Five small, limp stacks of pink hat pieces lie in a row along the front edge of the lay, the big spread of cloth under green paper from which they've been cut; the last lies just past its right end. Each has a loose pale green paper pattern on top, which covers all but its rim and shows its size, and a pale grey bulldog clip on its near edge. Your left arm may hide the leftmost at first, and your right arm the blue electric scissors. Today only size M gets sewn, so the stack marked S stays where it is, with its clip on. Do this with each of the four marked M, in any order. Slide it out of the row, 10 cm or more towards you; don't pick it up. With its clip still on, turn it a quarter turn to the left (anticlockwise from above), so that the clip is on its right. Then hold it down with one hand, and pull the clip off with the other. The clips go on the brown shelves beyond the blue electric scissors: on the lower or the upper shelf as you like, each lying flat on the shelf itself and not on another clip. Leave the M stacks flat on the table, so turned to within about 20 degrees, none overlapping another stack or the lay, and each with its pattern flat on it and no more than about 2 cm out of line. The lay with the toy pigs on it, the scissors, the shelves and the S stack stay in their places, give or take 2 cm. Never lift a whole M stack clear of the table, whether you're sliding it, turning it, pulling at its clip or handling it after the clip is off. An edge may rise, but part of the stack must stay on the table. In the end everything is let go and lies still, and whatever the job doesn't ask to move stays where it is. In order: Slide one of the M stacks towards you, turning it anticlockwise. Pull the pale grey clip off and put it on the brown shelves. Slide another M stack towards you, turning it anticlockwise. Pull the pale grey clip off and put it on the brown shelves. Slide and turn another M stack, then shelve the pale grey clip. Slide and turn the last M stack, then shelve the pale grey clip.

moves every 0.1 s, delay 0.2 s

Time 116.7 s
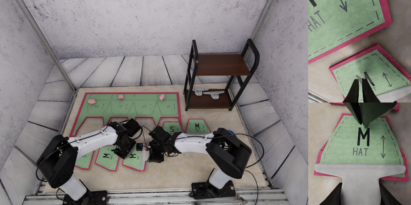C552 R487718328447585499498501600049 L460717330507600494553501585004

hold
L500509499
L500518499
R501507501 L497521497
R501512501 L493520494498500502500
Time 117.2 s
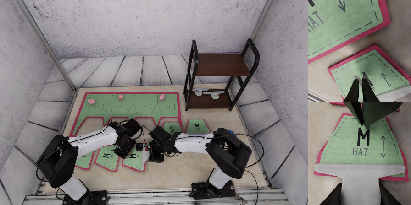C552 R487718328447585499498501600049 L461718331508600495554500584004

R508520496498501498490 L489517491497500504500
R516524490496501496490 L486517489496500506500
R521526486494501495490 L479522483493500509500
R527530481491502493490 L471528477491500513500
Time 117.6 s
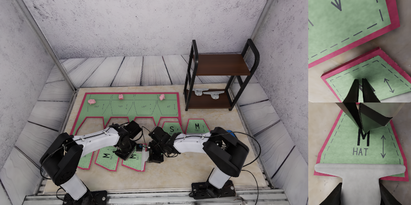C552 R487721329446584499498499600049 L460722330507600494554501584004

R535529481490504491490 L471527477491500513500
R543529480490504489490 L472526477491500513500
R549529479490504488490 L472526478491500512500
R555530477489504487490 L472526478491500512500
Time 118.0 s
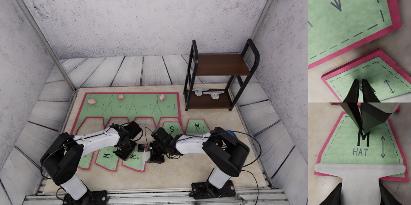C552 R487721329440580499497499600049 L460722330507600494554501584004

R560531476489504485490 L472526478491500512500
R561531476489504485490 L473525478491500512500
R553523479491503485490 L472526478491500512500
R545517482492503485490 L472526477490500512500
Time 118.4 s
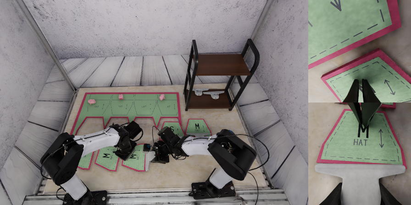C552 R494721329436577499498499600049 L460722330507600494554501584004

R537518481492502484490 L472526477490500512500
R528514484494501487490 L473526477491501512500
R521509488495500489490 L472526477490501512500
R517506491496500490490 L472526477490501512500
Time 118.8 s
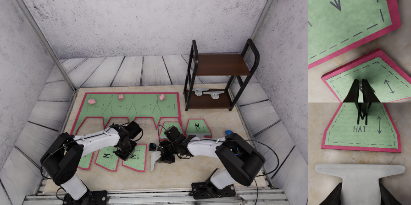C552 R500720328440580499499500600049 L460722330507600494554501584004

R514503494497501491490 L472526477490500512500
R512501496498501493490 L472526477490500512500
R510498498500501494490 L472526477490501512500
R507495500501500496490 L472526477490501512500
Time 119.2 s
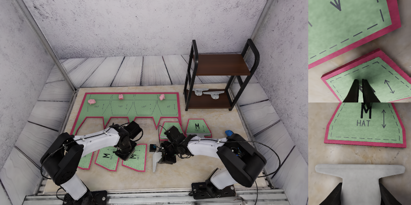C552 R502721327444582497498502600049 L460722330507600494554501584004

R505493502502500497490 L472526477490501512500
R503493503 L472526476490500512500
R503494503 L472526476490500512500
R503495502 L472526477490501512500
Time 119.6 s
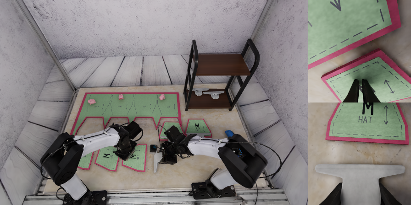C552 R503720327445584497497502600049 L460722330507600494554501584004

R503496502 L472526477490501512500
R502496502 L472526477490501512500
R501498502 L472526477490500512500
L472526477490500512500
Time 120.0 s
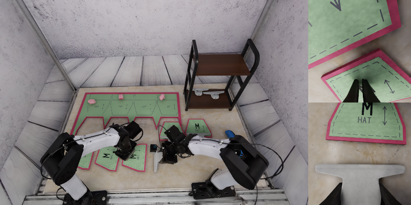C552 R504719327446584498498501600049 L460722330507600494554501584004

L472526477490501512500
L472526476490501512500
L472526477490501512500
L472526477490500512500
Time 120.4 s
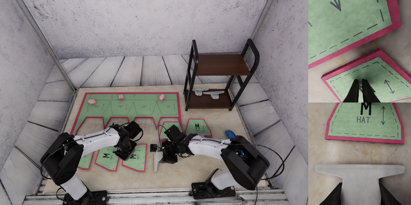C552 R504719328447585498498501600049 L460722330507600494554501584004

R500491500 L476522480492500510500
R500483500 L480518483493501508500
R501465502500502500490 L489508491496501504500
R504453502 L498499499499501499500
R522461511499513500490 L499486499
R540476519498523499490 L499474499
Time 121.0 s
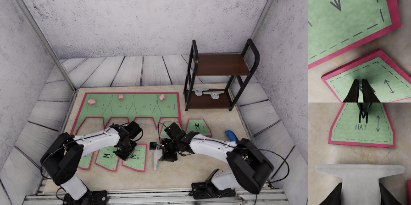C552 R503709329445583501498498600049 L460722330507600494554501584004

R553497524495531499490 L504468489498509497500
R554508525495533499490 L507466477496517496500
R553514525494534500490 L508474465493524495500
R552512527496534501490 L511482458491529494500
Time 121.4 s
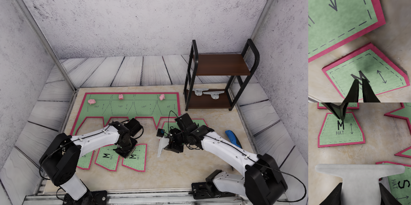C552 R515700340445581520526494596049 L462716330508600495557500582004

R550508531498535502490 L509489462491527495500
R548506534500535503490 L508491466492524495500
R548505536501535503490 L505492475494517495500
R549505537502535503490 L503492481495512496500
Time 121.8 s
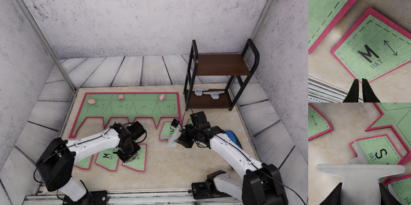C552 R532701350455582536558496581049 L467713320509599486577502564004

R549506538502536503490 L500492488497508496500
R550507539502536504490 L499493491497505497500
R551507542502537504490 L498493492498503497500
R552505546504537504490 L498493493498502498500
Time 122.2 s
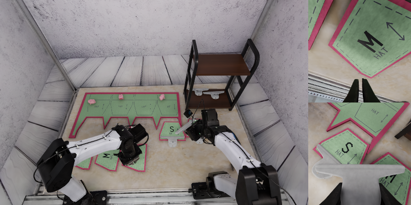C552 R547702361469580551583497556049 L468712317510598483582502557004

R551502554505537503490 L498493493498502498500
R551498562508536502490 L498494493498502498500
R545498561509531502490 L498495494
R539499555509527502490 L498497496
